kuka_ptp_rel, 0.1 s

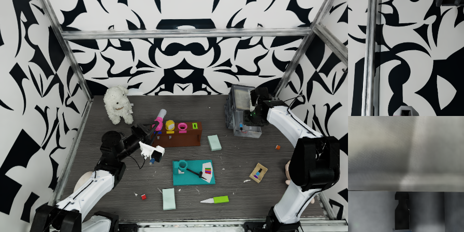R joints 4 104 83 -44 11 8, 441 -308 143, 44 -16 -88, -14 -98 11, 29. L joints -12 66 28 39 36 92, 324 132 265, 66 -75 -1, 3 4 -100, 40. Camera -124 68 889, 63 -1 -78, -1 -100 0

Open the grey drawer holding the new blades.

R: PTP_REL {A1 0.02, A2 -0.02, A3 -0.05, A4 0.00, A5 0.01, A6 0.04}
R: GRIP(29.0)
L: GRIP(0.0)
